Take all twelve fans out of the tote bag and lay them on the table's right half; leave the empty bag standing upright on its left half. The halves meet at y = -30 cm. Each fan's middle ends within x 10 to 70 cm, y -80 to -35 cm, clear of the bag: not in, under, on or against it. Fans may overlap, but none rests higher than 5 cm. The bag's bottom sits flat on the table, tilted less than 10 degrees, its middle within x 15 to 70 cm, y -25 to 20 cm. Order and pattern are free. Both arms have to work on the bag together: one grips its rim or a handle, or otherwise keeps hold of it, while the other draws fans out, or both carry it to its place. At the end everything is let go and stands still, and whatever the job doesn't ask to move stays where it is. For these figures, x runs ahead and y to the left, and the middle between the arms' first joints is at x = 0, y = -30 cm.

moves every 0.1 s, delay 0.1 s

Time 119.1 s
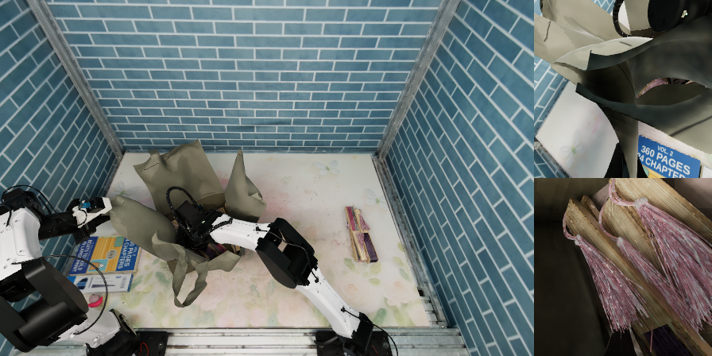C551 R432717359448584515586552505001 L396669357560557556540538417005

R510466495507487488514
R513474494510485489509
R518482493512483489525
R517478495515481490518
R515470498518480493526
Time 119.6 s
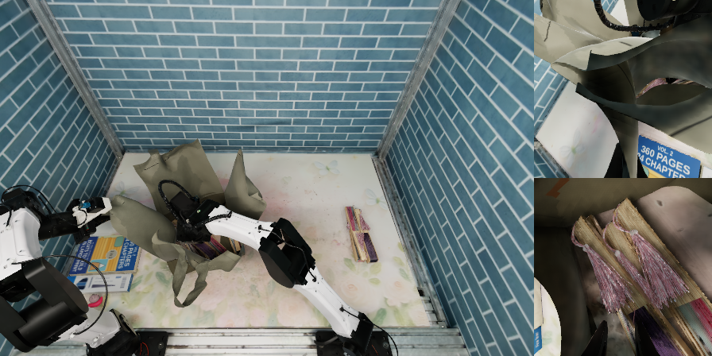C551 R437712362462590520592534520029 L396669357560557556540538417005

R517467499519480492518
R516465500520481493527
R510462501519481495518
R503458501516484500509
R496453503515486503517
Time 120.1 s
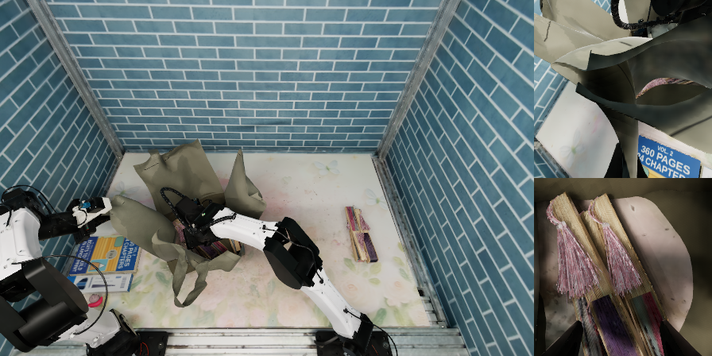C551 R448713363475592529590510543067 L396669357560557556540538417005

R494453503514487505517
R493455502513488506509
R494457501512488506500
R490458500510491507500
R489458500510491507508
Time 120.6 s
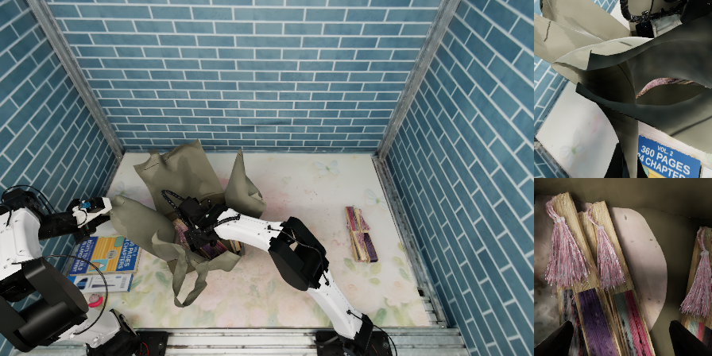C551 R451711364478590537584498554084 L396669357560557556540538417005

R490457501510491507507
R490459499508492508500
R487459498506493510500
R485460497505495511500
R485461496504495511500
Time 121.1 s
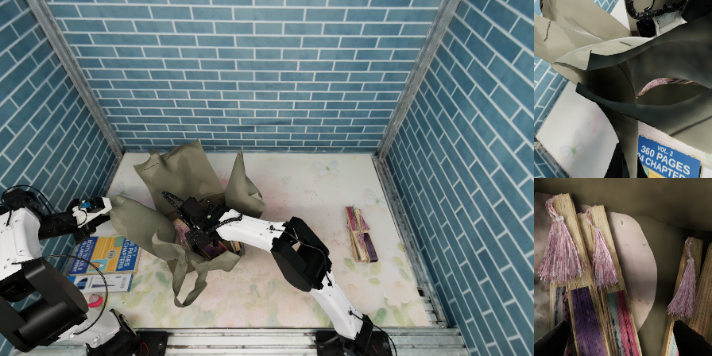C551 R453709365479589541581492558090 L396669357560557556540538417005

R485462496503496511500
R485462496503496511500
R486465496502497510500
R488474496501497508500
R491486495500497505500
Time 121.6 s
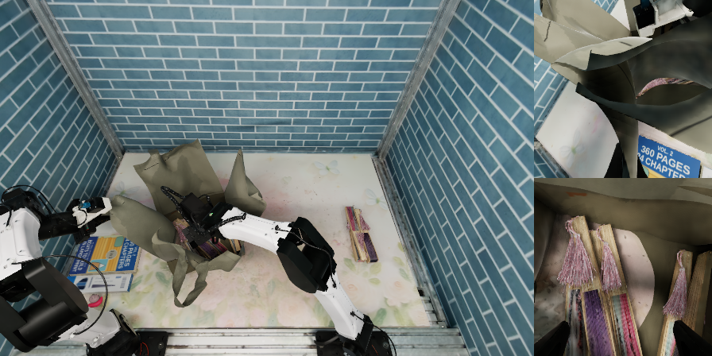C551 R451702366473586544580495560090 L396669357560557556540538417005

R494497496
R497501498
hold
hold
hold
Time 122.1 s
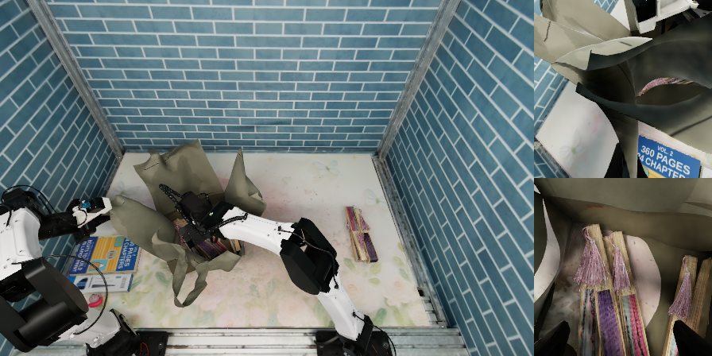C551 R449700364469585543579498562090 L396669357560557556540538417005

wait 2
R497507502500499502500
R493513502500497505500
R488523503500495510500
R486533502499493512500
R488524503500494510500
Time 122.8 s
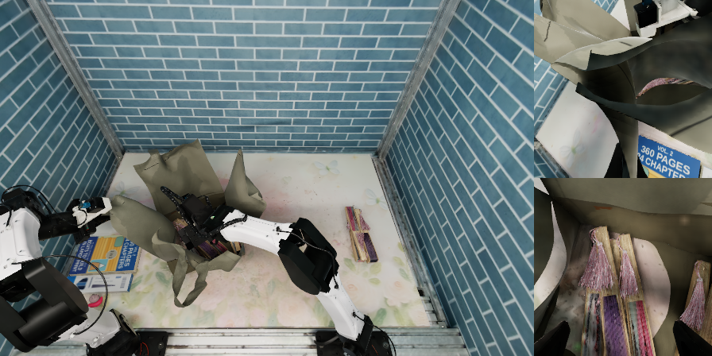C551 R447703364463583542576502564090 L396669357560557556540538417005

R488519506500496510500
R490520506500497508500
R494526503499498506500
R499532502498499502500
R501533502
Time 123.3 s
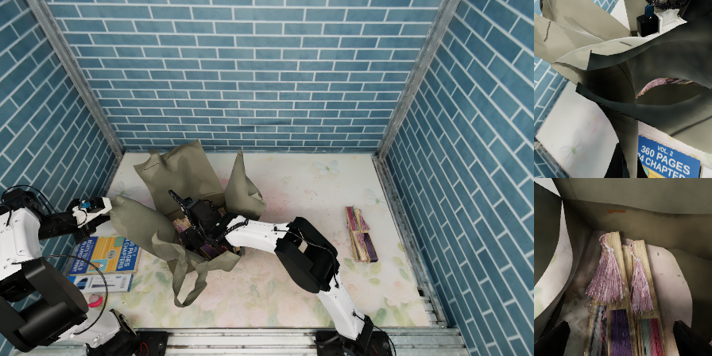C551 R443707365451577541573510568090 L396669357560557556540538417005

R502533502497500500500
R504531501497500499500
R505527501497500498500
R505523501497500498500
R506522500497501497500
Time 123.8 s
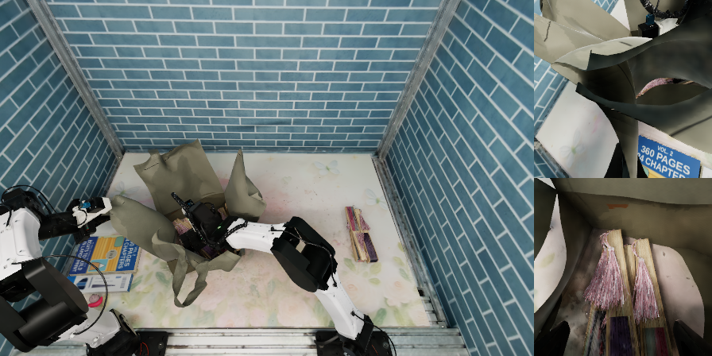C551 R442710365449576540572512569090 L396669357560557556540538417005

R506523500497501497500
R505523498497501496500
R502521496497501497500
R500515494498501497500
R497508492
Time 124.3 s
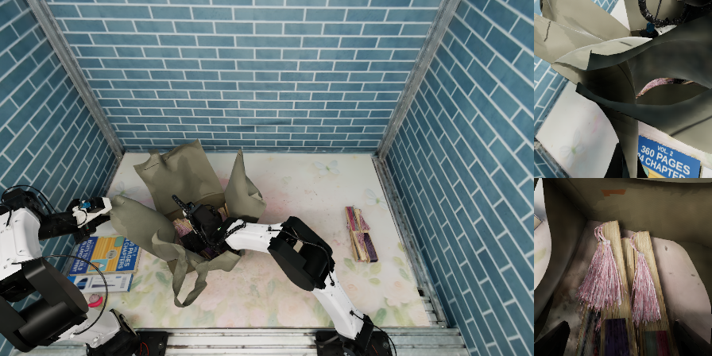C551 R442714365450577539572512568090 L396669357560557556540538417005

R498506494
R498506494
R499506496
R499506497
R499506497
R499505497
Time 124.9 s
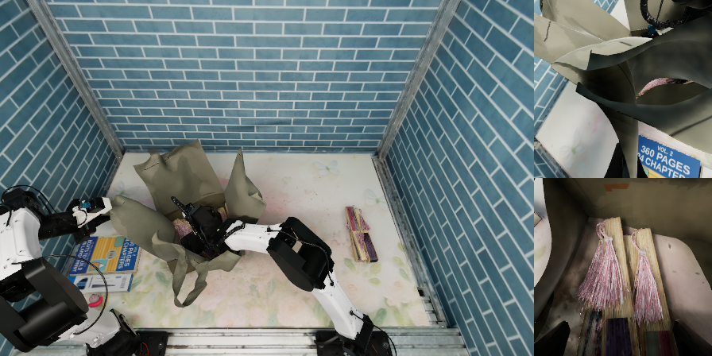C551 R442715364450578539572512568090 L396669357560557556540538417005

R499502497
R499500498
hold
hold
hold
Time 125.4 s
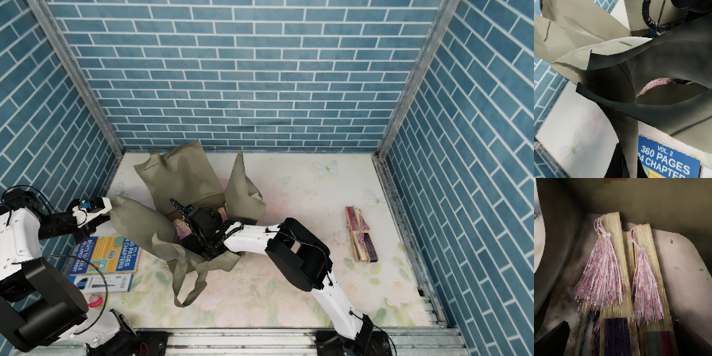C551 R442716364451578539573512568090 L396669357560557556540538417005

R500500499
R500501499501499499500
R500502500502499498500
R499502499503499497500
R500503500503499497500
R500503500503499496500
R500503500503499496500
R501503500504499496500
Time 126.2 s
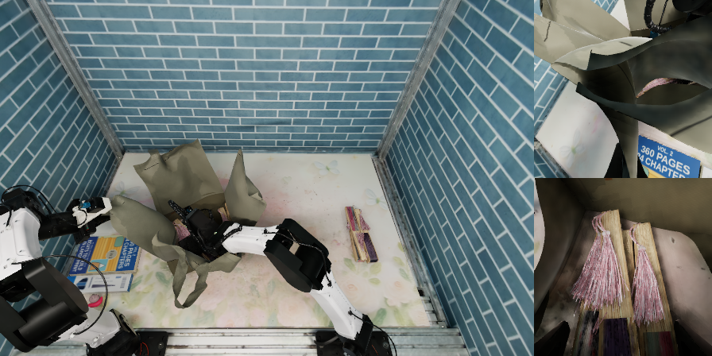C551 R441717363453578541573509567090 L396669357560557556540538417005

R501503500504499496500
R501503501504499497500
R501503501503499497500
R501503502503498497500
R501503502504498496500
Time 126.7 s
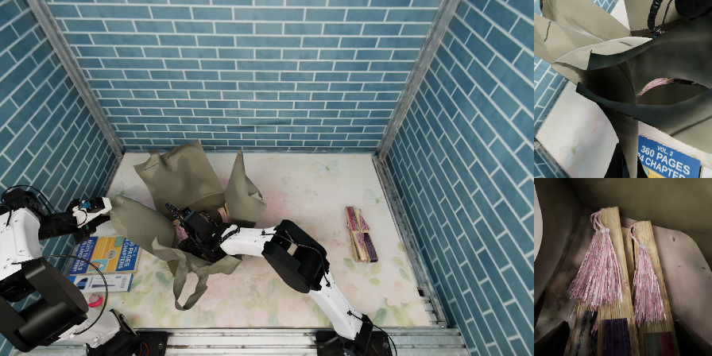C551 R441718363455579543574505567090 L396669357560557556540538417005

R501502502504499496500
R501502502503499497500
R502502502502499498500
R502501501
R502501501
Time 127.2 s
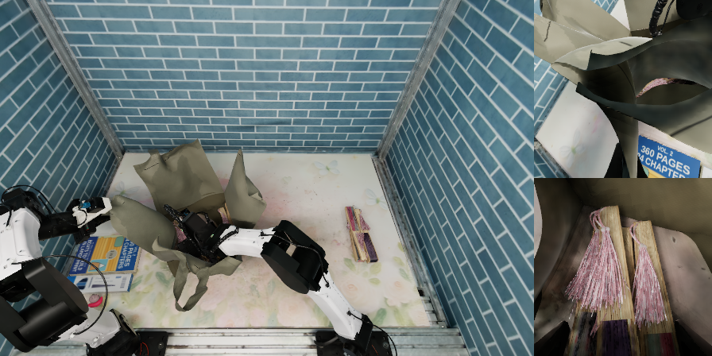C551 R441718363457579544574502568090 L396669357560557556540538417005

R501501501
R501501501
R501501501
R501501501
R501501501
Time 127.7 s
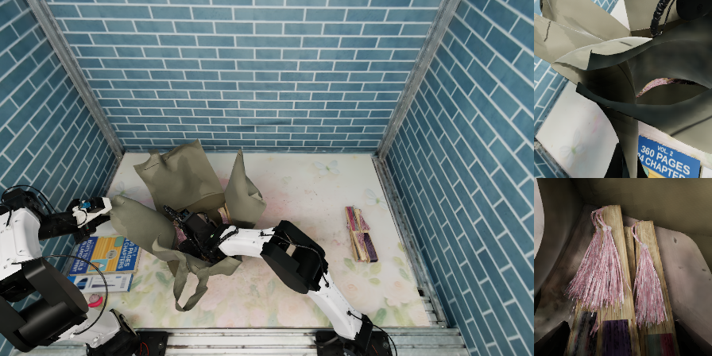C551 R441718363457579544573501569090 L396669357560557556540538417005

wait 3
R501501501501500499500
R501502501502500498500
R501502500502500498494
R500502500502500498494
R500501500501500499489
R500501500501500499489
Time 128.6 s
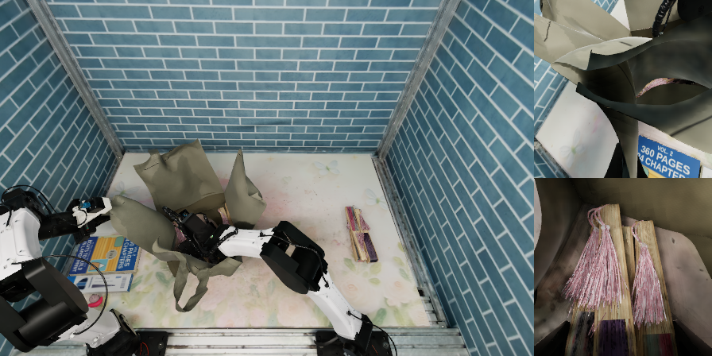C551 R441718363458579546573499569087 L396669357560557556540538417005

R500501500500500499489
R500501500500500499494
R500501501500500499494
R504494500500501499494
R507487500500501500504
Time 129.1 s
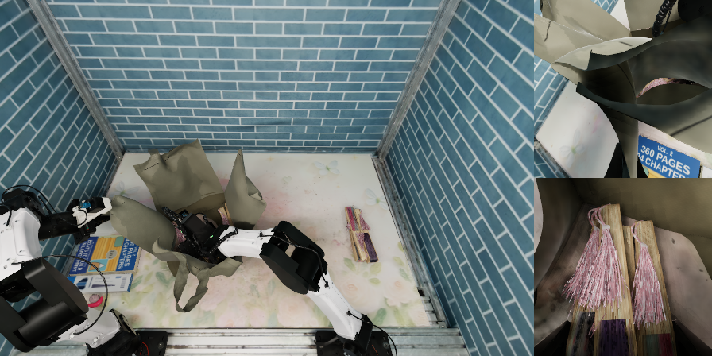C551 R441718363459579546573498569085 L396669357560557556540538417005

R512477499
R516468498500503500500
R520457497500504500500
R521447496500504501500
R519438497500505503500
R517433499501505504500 L498501501
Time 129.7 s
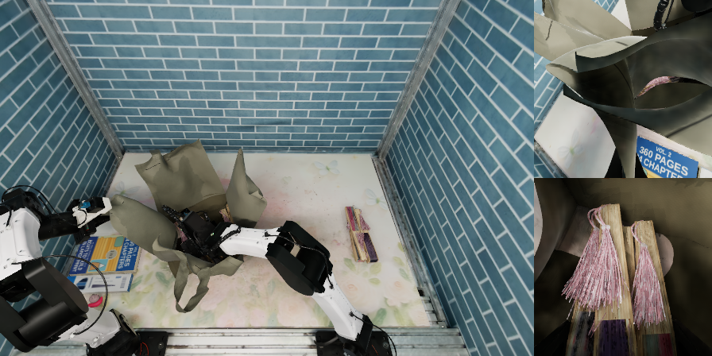C551 R446713362463581546573495568085 L396669357561557555541537417004

R514436501501506505500 L498501501
R510438503502507506500 L498501501
R506448503502506507500
R504457503502505507500
R502463503502504508500
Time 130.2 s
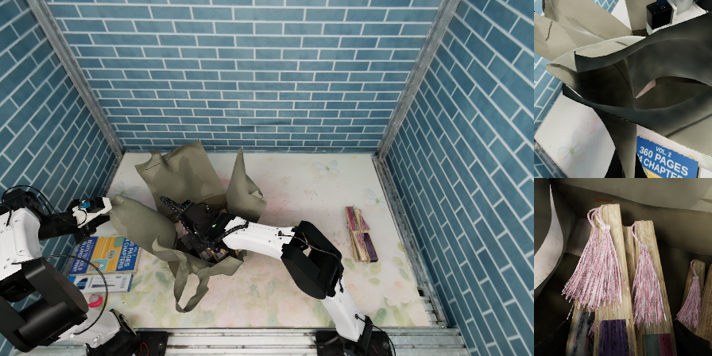C551 R450703361467582547576493565085 L396669357561557555541537417004

R500465504502503508500
R499464505502503509500
R498464505503503509500
R497465504503502509500
R497472504503501507500
